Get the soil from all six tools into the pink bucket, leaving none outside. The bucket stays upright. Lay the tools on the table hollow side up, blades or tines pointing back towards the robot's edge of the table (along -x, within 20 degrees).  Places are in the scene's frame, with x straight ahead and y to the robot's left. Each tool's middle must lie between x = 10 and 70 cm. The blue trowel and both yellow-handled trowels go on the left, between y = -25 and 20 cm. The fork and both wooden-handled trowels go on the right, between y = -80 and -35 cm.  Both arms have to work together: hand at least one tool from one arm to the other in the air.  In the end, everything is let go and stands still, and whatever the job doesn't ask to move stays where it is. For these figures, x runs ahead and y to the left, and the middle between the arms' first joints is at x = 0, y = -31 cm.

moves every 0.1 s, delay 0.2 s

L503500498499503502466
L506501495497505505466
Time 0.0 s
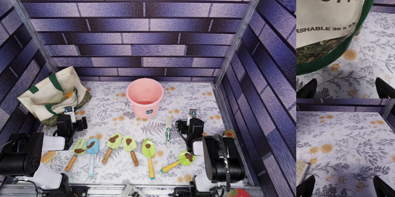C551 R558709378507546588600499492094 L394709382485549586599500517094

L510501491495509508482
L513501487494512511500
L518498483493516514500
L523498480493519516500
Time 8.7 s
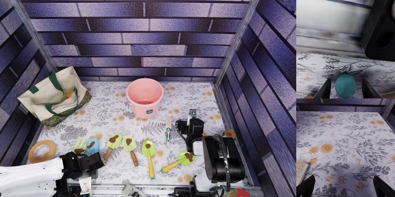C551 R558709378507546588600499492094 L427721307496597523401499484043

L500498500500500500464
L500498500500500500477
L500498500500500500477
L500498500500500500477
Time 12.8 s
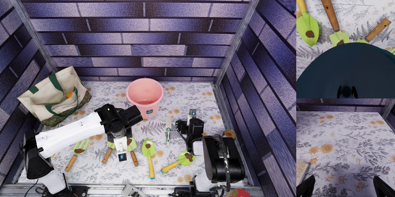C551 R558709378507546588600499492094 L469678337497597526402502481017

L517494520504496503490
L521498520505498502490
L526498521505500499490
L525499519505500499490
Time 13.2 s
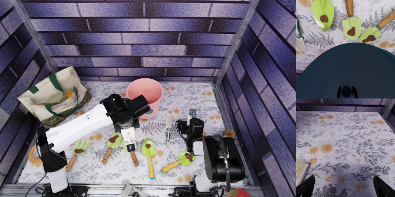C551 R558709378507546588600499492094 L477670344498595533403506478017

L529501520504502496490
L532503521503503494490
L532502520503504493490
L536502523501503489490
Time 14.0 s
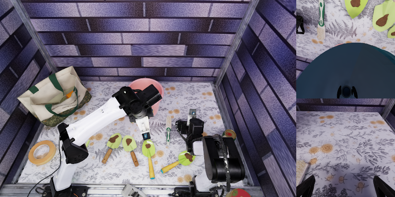C551 R558709378507546588600499492094 L494667357512591539404521480017

L533494522493503474490
L532491522491503472490
L529488519489503471490
L527487515488504470490
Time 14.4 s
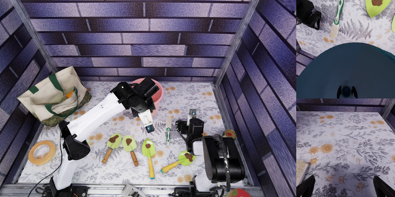C551 R558709378507546588600499492094 L500666364531589534411540478017

L523486513486505470490
L519486510485505470490
L513484507483505471490
L509483505482506472490
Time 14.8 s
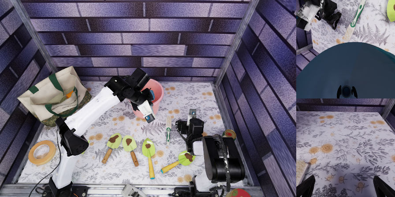C551 R558709378507546588600499492094 L503664370549583524421555473017

L504479503481506472490
L501481503480506472490
L497487503478506474490
L496489503477506475490
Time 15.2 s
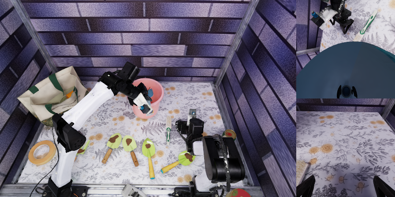C551 R558709378507546588600499492094 L501661375569572509436566461017

L495491504477505475490
L495498506477505477490
L499505504480505482490
L501505503483504484490
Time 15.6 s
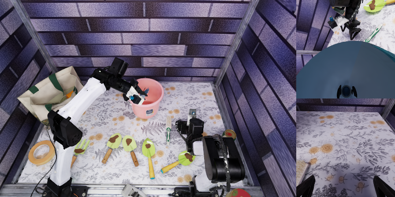C551 R558709378507546588600499492094 L496658378580559498448569450017

L502505501485504486490
L501505501486504487490
L499503504488503488490
L500505503490503490490
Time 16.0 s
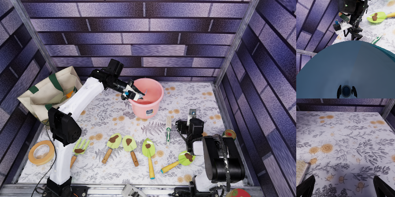C551 R558709378507546588600499492094 L494659380587549489455567440017

L501508502489503491490
L501509501488503491490
L500509502488503490490
L499509502489503491490
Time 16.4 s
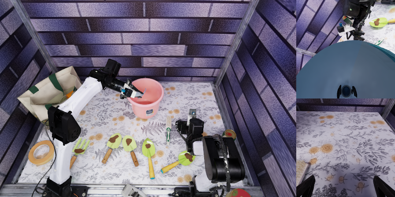C551 R558709378507546588600499492094 L492659381590542486460565436017

L501507501491503493490
L503505499493503494490
L504505498494503495490
L504504498495503495490
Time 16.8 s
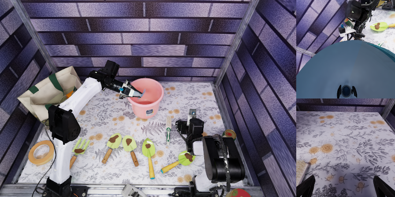C551 R558709378507546588600499492094 L491660382591538484462563432017

L504505498495503496490
L503505499496502497490
L502505499497501498490
L501502499
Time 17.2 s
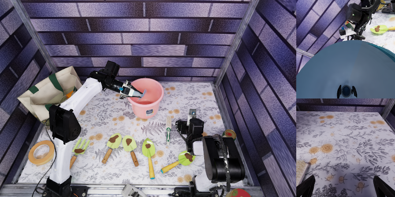C551 R558709378507546588600499492094 L492661382592534481463562431017

hold
L500496500
L500496499
L500497499
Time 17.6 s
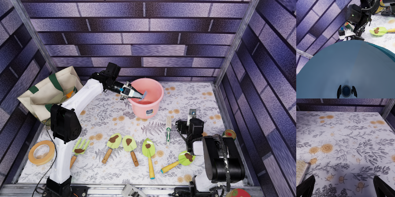C551 R558709378507546588600499492094 L492662382592533480463560429017

L500497499
L500497499
L500497499
L500497499
L500497499
L500498499
L500498499
L500498499
L500498499
L499498500
L499498500
L499498500
L500498499
L499491501499497502490
L497485502497494504490
L495474504495489506490
L494465505493485508490
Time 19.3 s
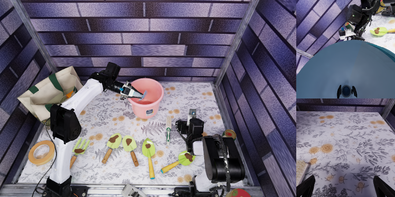C551 R558709378507546588600499492094 L492661382592534481464559428017

L492454503494481508490
L490447501494479508490
L489452499494479507490
L489457499495480506490
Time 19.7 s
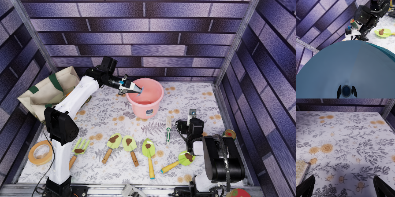C551 R558709378507546588600499492094 L490648383592539494472554421017

L489471498493482506490
L490479499493483506490
L488486499493483506490
L486488498493483506490
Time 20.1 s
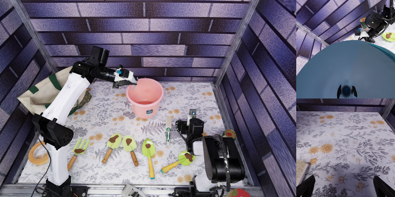C551 R558709378507546588600499492094 L486634381590543508484551416017

L482491497492481507490
L479495497490479508490
L475505498488477509490
L473514499486476510490
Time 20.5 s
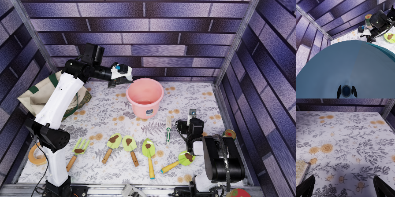C551 R558709378507546588600499492094 L482630379586548518493545411017

L471524500484476511490
L470529502483476512490
L469533503482476512490
L469536503482477512490
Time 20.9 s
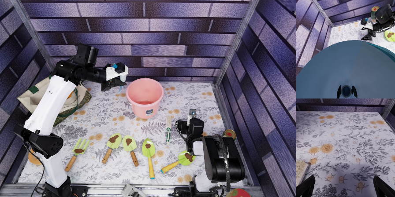C551 R558709378507546588600499492094 L474632376575560529511531406017

L468537501482477511490
L466536501483476511490
L465536501483476511490
L465535502484476511490
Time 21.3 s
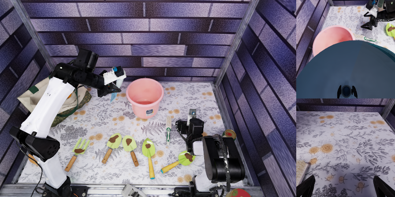C551 R558709378507546588600499492094 L466642374562573529527515405017

L465536501484476510490
L465538500484476511490
L464537499484476511490
L464536499484477511490
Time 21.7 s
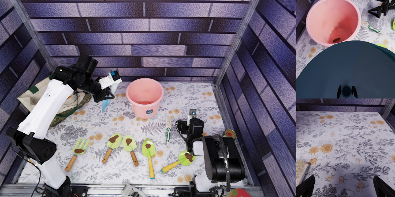C551 R558709378507546588600499492094 L457653372548583527546503411017

L463537498484477512490
L462537496484477512490
L462538495484477513490
L462538494484477513490
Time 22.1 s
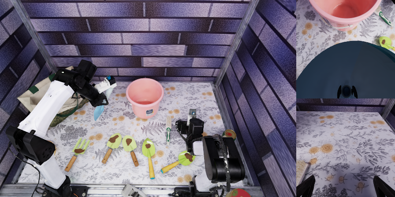C551 R558709378507546588600499492094 L447663371534592522564494423017

L464537494484476513490
L466539494484476513490
L470541494483476512490
L472545494482476512490
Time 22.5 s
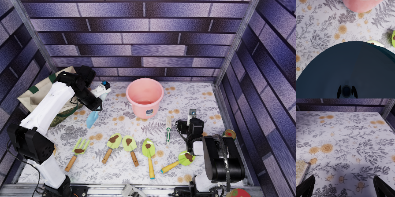C551 R558709378507546588600499492094 L438672368521597514580491440017

L476548494481476511490
L479551493481475511490
L483551492481475510490
L485551493482475510490
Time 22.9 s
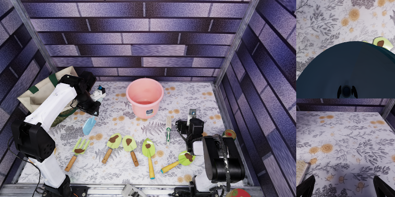C551 R558709378507546588600499492094 L433681366513599504590490458017

L487553493483476510490
L488556492484476510490
L489546494487482509490
L490545495490486508490
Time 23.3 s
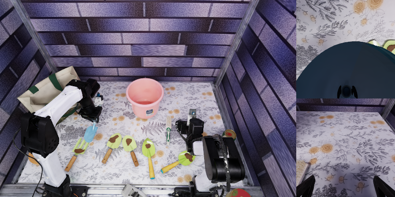C551 R558709378507546588600499492094 L430696363507599489598491484017

L491543497492490507490
L490544494492492507490
L491542495492494506490
L491531497494496505490
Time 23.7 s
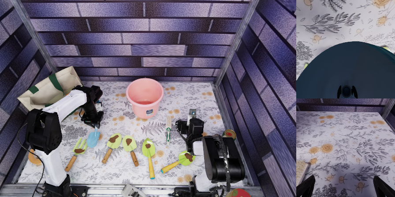C551 R558709378507546588600499492094 L430706361505598483600494496017

L492527497495498505490
L491525497495499505490
L491526494494499505490
L491526493493499505490
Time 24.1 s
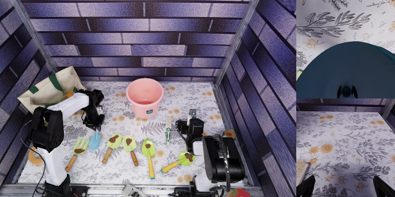C551 R558709378507546588600499492094 L430711361505598482600495499017

L491525493493499505490
L491523493494500505490
L490523493494500505490
L490522492493500505490
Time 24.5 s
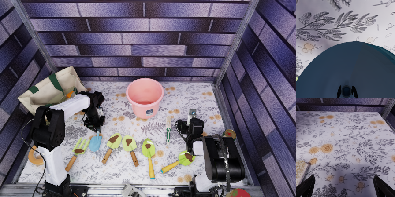C551 R558709378507546588600499492094 L429715361505598481600495500017

L491519493493500505490
L491517493494500505490
L491515493494500505490
L491514493494500505490
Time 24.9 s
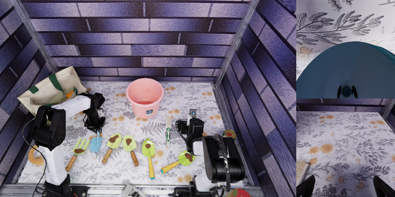C551 R558709378507546588600499492094 L429717361505598481600495500017

L491513493494500505490
L491513492494500505490
L491511493494500504490
L493507494496500503490
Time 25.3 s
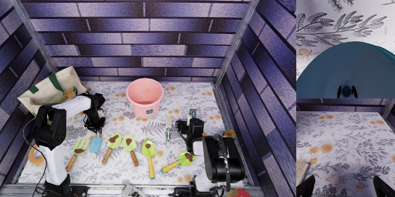C551 R558709378507546588600499492094 L429718361504598480600496500017

L495503497498500502490
L498501498
L499501498
hold
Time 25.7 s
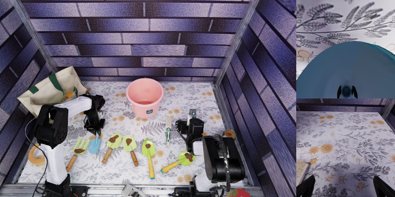C551 R558709378507546588600499492094 L427720359501597476600499500017

hold
hold
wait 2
L501500500500500499530
L501500501500500500530
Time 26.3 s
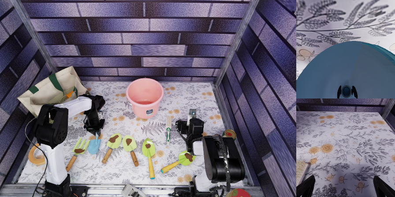C551 R558709378507546588600499492094 L427721359500597476600500500017

L501500501500500500525
hold
L501499501
L501498502
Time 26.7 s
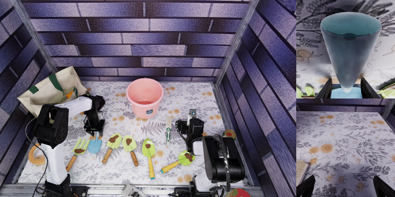C551 R558709378507546588600499492094 L427721359500597475600500500046

L501498502
L501498502
L500488499499500500500
L499477496497500500500
L498466498499501500500
L497460500501502499500
L493459497506505498514
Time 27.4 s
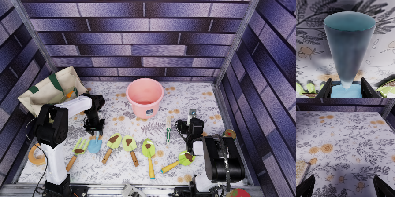C551 R558709378507546588600499492094 L427718359500597474600500500046

L490459495511507497514
L482463482513510497508
L477471471512511497500
L479482473510510498500
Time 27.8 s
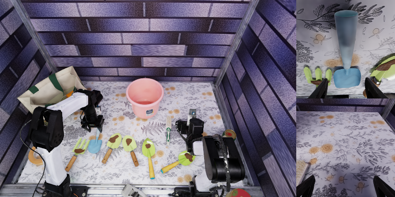C551 R558709378507546588600499492094 L426709359501598480600498497059

L479486477511510498500
L479488477512510498500
L476488471512510498500
L482488481511508498500
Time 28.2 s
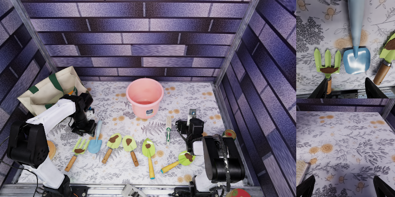C551 R558709378507546588600499492094 L419703348502599488599496489060

L483490481512508498500
L482494477512508499500
L479495469512507499500
L485493479511506499500
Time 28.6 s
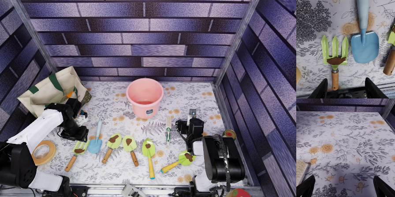C551 R558709378507546588600499492094 L412700338504600497598495482060

L487495483511506499500
L488499483509506499500
L487501481509505499500
L490498486509505499500
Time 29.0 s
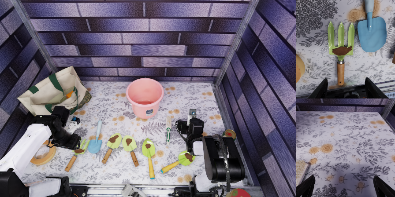C551 R558709378507546588600499492094 L407698331505600507598497480060

L495502491507505499500
L499507493505505499500
L501510496504504499500
L501508498505503498500
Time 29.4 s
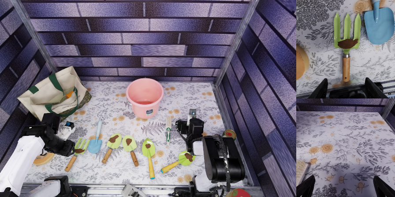C551 R558709378507546588600499492094 L402699325504599513597499478060

L500507502506502498500
L500506503506501498500
L500506503506502499500
L501503505506502499500
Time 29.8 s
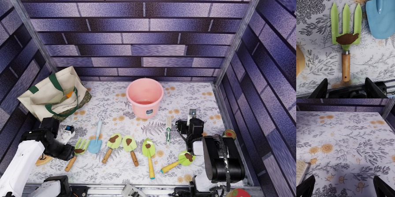C551 R558709378507546588600499492094 L402701323504599512597499477060

L501501506506502499500
L502499507505502498500
L502499506505501498500
L502499505505501498500
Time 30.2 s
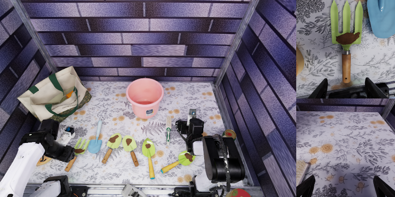C551 R558709378507546588600499492094 L401703322504599514597499476060

L502500505504501499500
L502499505504501499500
L501500504
L501500502
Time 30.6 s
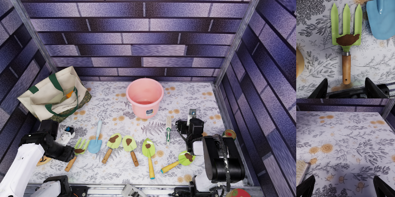C551 R558709378507546588600499492094 L402703323505599516597499476060

hold
hold
hold
hold
